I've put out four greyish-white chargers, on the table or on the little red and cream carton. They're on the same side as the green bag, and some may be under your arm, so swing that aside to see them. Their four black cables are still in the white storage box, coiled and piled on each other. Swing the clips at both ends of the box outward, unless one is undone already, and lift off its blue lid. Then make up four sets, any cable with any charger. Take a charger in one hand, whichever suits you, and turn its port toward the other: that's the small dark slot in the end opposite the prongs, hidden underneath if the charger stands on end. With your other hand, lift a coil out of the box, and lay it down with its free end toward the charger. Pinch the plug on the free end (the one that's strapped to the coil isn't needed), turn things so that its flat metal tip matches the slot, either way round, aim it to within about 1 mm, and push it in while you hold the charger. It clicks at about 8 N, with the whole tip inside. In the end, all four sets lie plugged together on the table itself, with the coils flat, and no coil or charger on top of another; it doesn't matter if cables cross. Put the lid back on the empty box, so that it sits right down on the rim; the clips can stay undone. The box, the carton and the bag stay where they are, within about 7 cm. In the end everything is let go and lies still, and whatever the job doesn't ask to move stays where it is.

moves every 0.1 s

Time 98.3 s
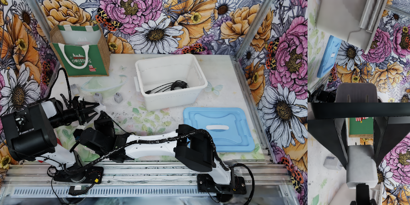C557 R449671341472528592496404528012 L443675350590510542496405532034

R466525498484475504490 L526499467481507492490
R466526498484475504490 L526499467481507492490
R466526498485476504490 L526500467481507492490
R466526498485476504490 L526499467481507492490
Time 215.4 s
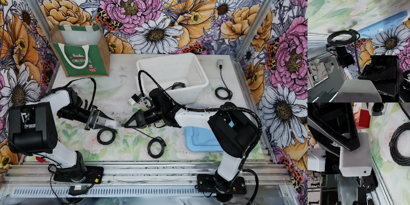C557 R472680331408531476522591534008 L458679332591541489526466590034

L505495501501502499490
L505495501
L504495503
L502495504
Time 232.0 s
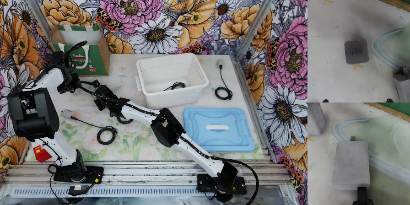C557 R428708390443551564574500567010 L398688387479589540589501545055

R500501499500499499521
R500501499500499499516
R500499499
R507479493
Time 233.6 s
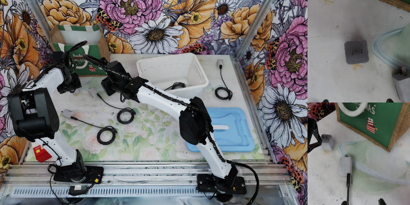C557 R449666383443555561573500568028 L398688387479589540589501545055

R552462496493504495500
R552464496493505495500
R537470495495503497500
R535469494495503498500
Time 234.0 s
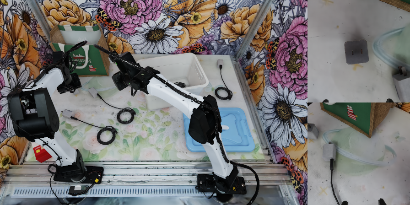C557 R462662385451564560577499564028 L398688387479589540589501545055

R538467494495503498500
R546463495494505498500
R539461497497504500500
R540460496497504500500
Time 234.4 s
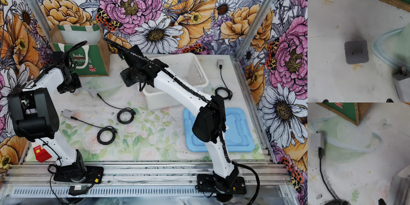C557 R473659386458571557580498560028 L398688387479589540589501545055

R541464494495504499500
R547467494494505498500
R538470495496504499500
R540476494495504498512
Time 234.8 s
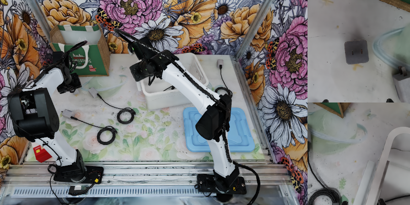C557 R484655387465576555583498555030 L398688387479589540589501545055

R541479494494504498512
R546480495493505498507
R551485498492507498500
R551490499492507498500
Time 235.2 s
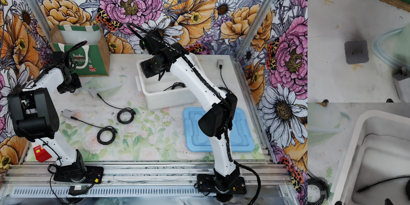C557 R498655389473582550587499549039 L398688387479589540589501545055

R549495497491506498500
R533492494494503499500
R531493495495503499500
R533495497494504499500
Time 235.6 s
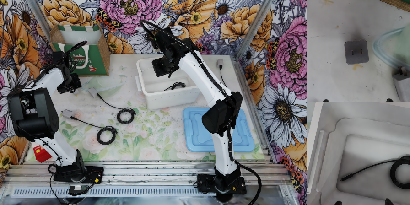C557 R510657391479587545591500542039 L398688387479589540589501545055

R537498499493504499500
R533497500495504499500
R529502500494503498500
R521505497494502498500
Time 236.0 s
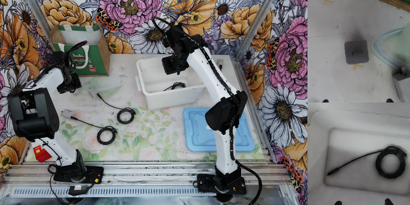C557 R521658393484590542593500536039 L398688387479589540589501545055

R518506497494501498500
R516506497495501499500
R516504499496501499500
R514502499497501500500
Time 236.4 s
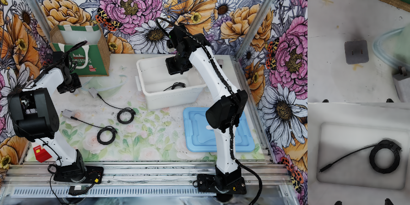C557 R525660393487592538594499533039 L398688387479589540589501545055

R511502498497500500500
R509502498497500500500
R509502498496500500500
R509502499496500500500
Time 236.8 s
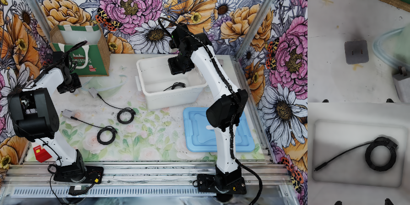C557 R528661394488593536595499532039 L398688387479589540589501545055

R507500498
R505499496
R502498495
R501497496
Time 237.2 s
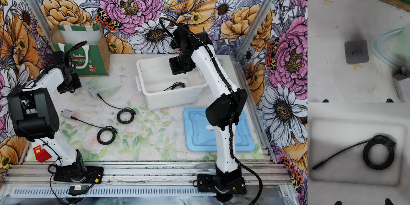C557 R529662394489593534595499532039 L398688387479589540589501545055

R501497496
R501497497
R501497498
R501497498
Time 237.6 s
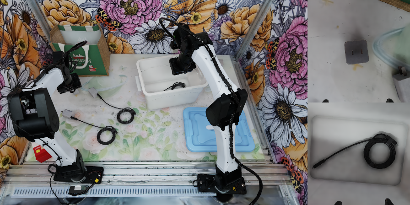C557 R529662394488594533595500532039 L398688387479589540589501545055

R501496499
R501496499
R501496499
R500496499
R500496499
R500496499
R500497500
R500497500
R500497500
R500497499
R500497500
hold
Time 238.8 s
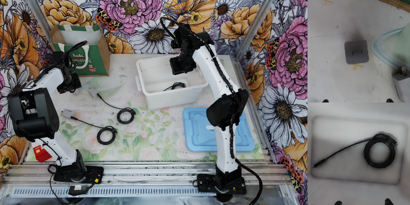C557 R530661393488593534595500533040 L398688387479589540589501545055

hold
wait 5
R500513509500493497500 L497505506500497500491
R500525518499486495500 L494510512500495501491
R501539522497480493500 L491518518500493501494
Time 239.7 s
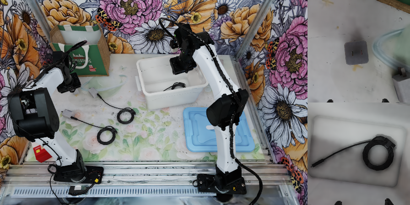C557 R530662395488593534592498539040 L398688388479589540589500546047

R502552523495478492500 L488526522500492501500
R501547516494482493500 L489525517500493502500
R500547510494482494500 L489522516500493502500
R500549506493482494500 L489518516501492502500
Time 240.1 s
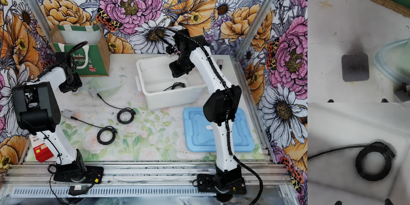C557 R531673399489595529584494554040 L396694393477589539587500550046

R501550505492483495500 L488519516501492502500
R503556503490484495500 L490520513500494502500
R505561500488484495500 L491520510500495502500
R505562496487485496500 L492519509500496502500
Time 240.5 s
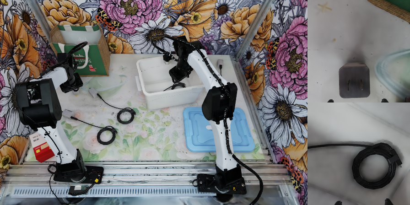C557 R532685400490597521575494566040 L395697396476589539585500553046

R505561494487485496500 L493520508500497502500
R504556493488487497500 L494521506499497502500
R504550493489488497500 L494521503499498502500
R503544493490490498500 L494521501498498502500
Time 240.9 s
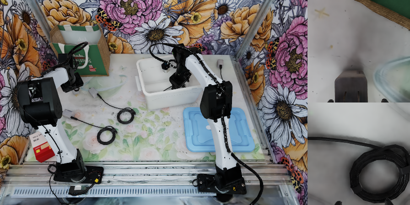C557 R534697400492599512566496575040 L394699398475588541585499553046

R502536493491493499500 L495521499497498501500
R502534493492495499500 L495526498496498501500
R501532493493497500500 L495529497496498501500
R501532493494498500500 L495530497496498501500
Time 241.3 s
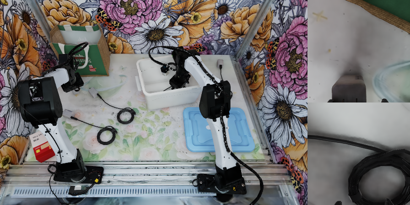C557 R534702400492599510563497578040 L394700399474587543585499553046

R501529493494499500500 L495528496496498501500
R501526494495499500500 L496528494495498501500
R500524495495499500500 L497528493494498500500
R501526494495499500500 L498528492494498500500
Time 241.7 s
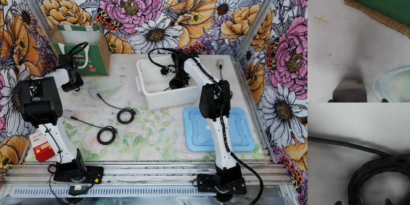C557 R534705400492599510563497578040 L393700400473586543584499554046

R501526494495499500500 L498528492493498499500
R501525493494499500500 L498525492494499499500
R501520494495499500500 L498517494496499500500
R501518494495499500500 L498507497
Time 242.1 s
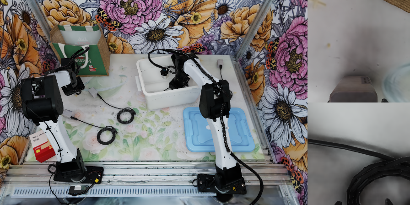C557 R534706400492599510563497578040 L393707398474589538584501554046

R501518493494500500500
R501519492494500500500 L498498502
R501518492494500500500 L498499501
R502517493494500500500
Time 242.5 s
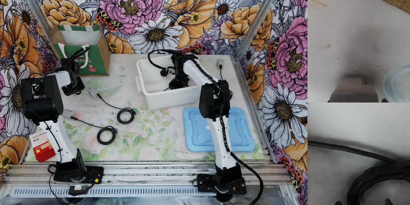C557 R534708400492599508563499578040 L393707398474588539584501554046

R502513494495500500500
R501507495497500500500
R500501497
R500500497
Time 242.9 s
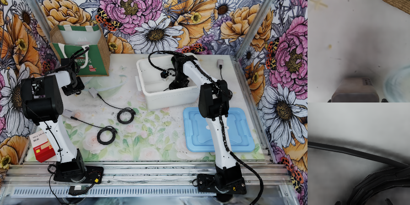C557 R534711399492600506563501578040 L393707398473588539584502555046

R500500497
R500500497
R500500497
R500500497
R500500497499499500460 L501500500500500500460
R500500497499499500460 L501500500500500500460
R500500497499500500483 L500500500500500500467
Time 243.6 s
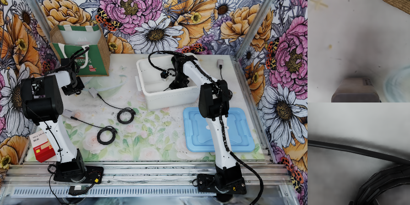C557 R534711399492600505563501578015 L393707398473588539584502555034

R500500498499500499486 L500500500500500500467
R500500498499500499486 L500500500500500500467
R500500498499500499486
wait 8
R502485499500500500490 L501494499
R501470500 L502489499
R500456501 L502484498
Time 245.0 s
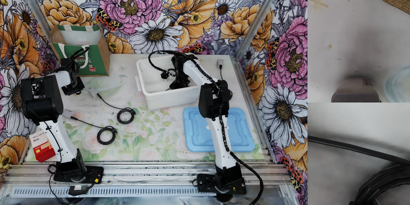C557 R535708397493600502563503578015 L393707398473588538584502555034

R498446508509500502490 L503479496
R498446507512500503490 L504474495
R499446504514500504490 L504469495
R498434508518500505490 L508468492500500496490
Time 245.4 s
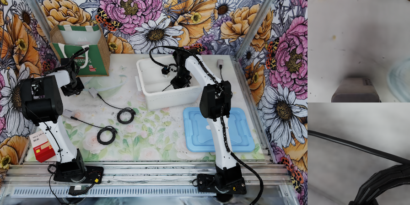C557 R535698395492600504563502578015 L393706395474590534583503555034

R497425513522500506490 L512466492500501492490
R496424515523500507490 L516465492500501489490
R497428513523500507490 L522467489500502485490
R497431512522500507490 L526470486499503483490
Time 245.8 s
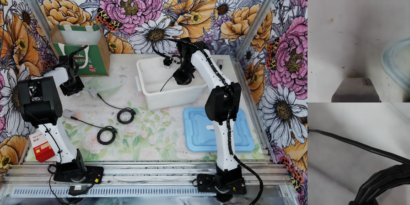C557 R535682396488598517563495578015 L397703391482594529584499555034

R497431511522500507490 L527472483498503482490
R497430510523500507490 L527473483497502482490
R497427508524500507490 L527472483497502481490
R497425506524500508490 L528472483498502481490
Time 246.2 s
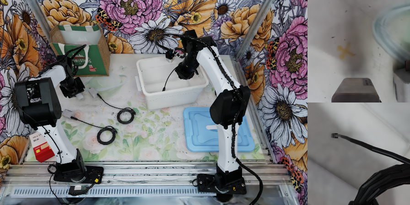C557 R535668394484595527563488577015 L403701385497598522583490555034

R497424505525500508490 L528472481498502481490
R497426505524500508490 L529472480498502481490
R497426505524500508490 L529472481497502480490
R497426505524500508490 L529472481497501480490
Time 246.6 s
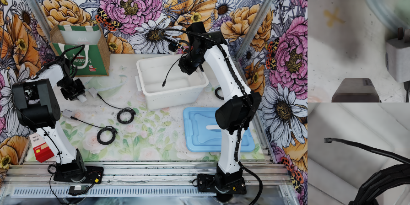C557 R536655393481590538563482575015 L410698379513598515581481555034

R497422505525500508490 L530472481497500480490
R498417503526500509490 L530472480497499480490
R498429503523500508490 L534469477496498477490
R498444503519500507490 L537466473494497474490
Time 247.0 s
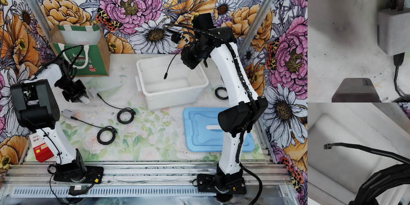C557 R536642392477585548564476573015 L416696374528596510576472558034

R497458504515500505490 L540468469493496472490
R497465507513500505490 L542471467492496471490
R497466507513500505490 L544473464491496470490
R497466508514500505490 L545474462489495469490
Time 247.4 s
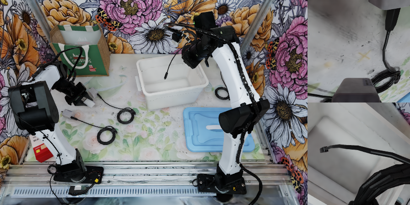C557 R536640392477583550564475572015 L424692366548588503566461564034

R497469508513500504490 L544473463489493469490
R497473507511500504490 L544470464489491469490
R498482506508500503490 L543468465489490469490
R498491505504500502490 L543467466489489469490
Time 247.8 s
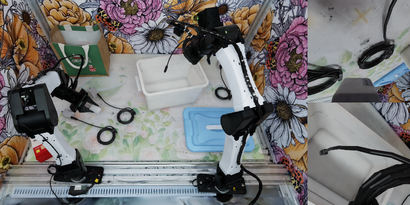C557 R535633393474577558565470570015 L434690357566575498552456573034

R499499503 L533470476492491475490
R500503502 L531471478492491477490
R500503501 L529471481493492478490
R500504501 L529472479493492478490
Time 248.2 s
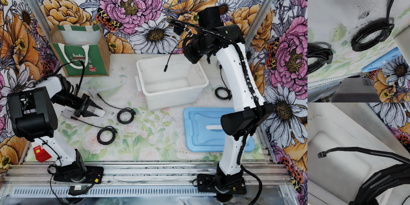C557 R535632393473576559565470569015 L440688351577564498540454579034

R500503501 L524473484495493481490
R500503501 L521474486495493482490
R500503501 L520474488495494483490
R499505501 L520475487495494484490
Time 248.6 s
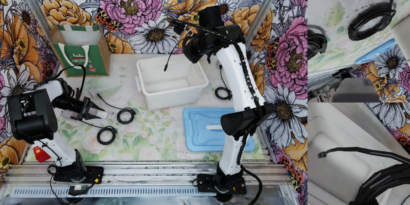C557 R535631393473576559565469569015 L444687348583556499533454582034

R500506500 L519475487495495485490
R500507500 L518475488495495485490
R500506500 L518476489495495485490
R500506500 L518476488495495485490
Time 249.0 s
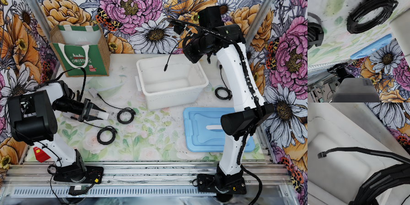C557 R535631393473576559565469569015 L446686346586552500528454585034

R500506500 L517477489495495486490
R500504500 L515477491497496488490
R500502500 L513478494498497489490
L511479495498497490490
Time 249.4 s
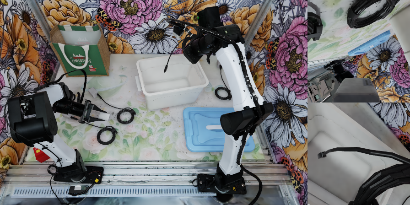C557 R535633394473577558565470570015 L447685345587549500525455586034

L511480495498497491490
L511480495498498491490
L509482495498498492490
L507486496498498493490
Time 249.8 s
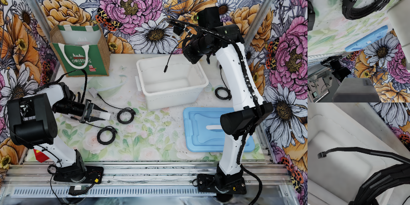C557 R535633394473577558565470570015 L449682344589545501522454586034

L504491498498498495490
L502495499499499497490
L501498500
hold
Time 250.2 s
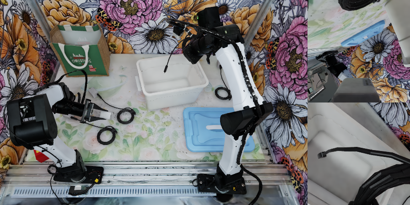C557 R535633394473577558565470570015 L450680343591541502519455587034

hold
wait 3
R492496488499503503490
R483493476497505507490
R476490465495507510490
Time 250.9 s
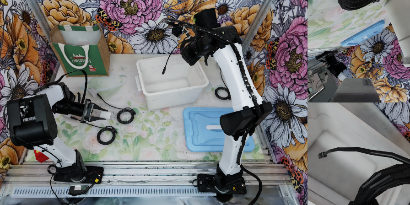C557 R532635391472579555568475569015 L450679343591541502519455587034

R481483467498506509490
R485476465500508510490
R487476464499510510490
R483479460497511511490
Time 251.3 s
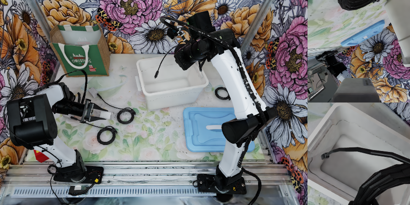C557 R524631381468578554573485566015 L450679343591541502519455587034

R486483468498508509490
R487489467496509509490
R487492466495511510490
R484493462495512511490
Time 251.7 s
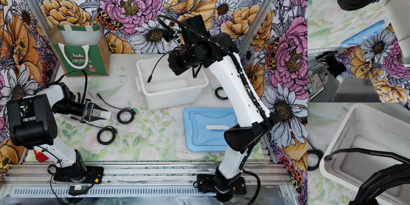C557 R517630371464578551578496562015 L450680344591541502519454587034

R480495459493513510490
R481497461492515510490
R484500466492516508490
R487508466490517507490
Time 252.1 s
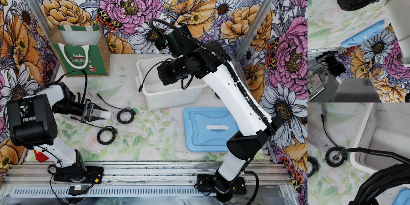C557 R508632359462580546583509554015 L450680344591541502519454587034

R488511466489517506490
R489510467490517506490
R489509467490517506490
R488509466490517507490
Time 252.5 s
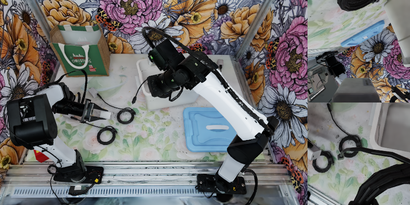C557 R500638348463585539589519542015 L450680344591541502519454587034

R489509467490517507490
R489512469490517507490
R489515472490518508490
R491514477491517507490
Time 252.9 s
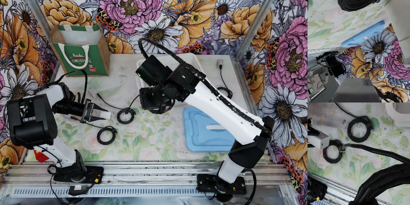C557 R494646336465589531593527526015 L450680344591542502519454587034

R492518483493513502490
R492522488494510497490
R494527491494507494490
R496539495493505489490
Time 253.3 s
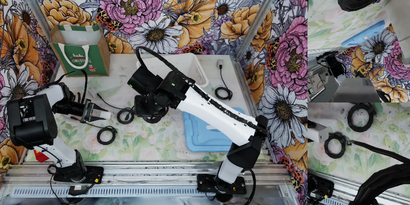C557 R490652331468591526595528516015 L450680344591542502519454587034

R500546499493503485490
R502549500493502484490
R505536499495501487490
R508536496495500487490
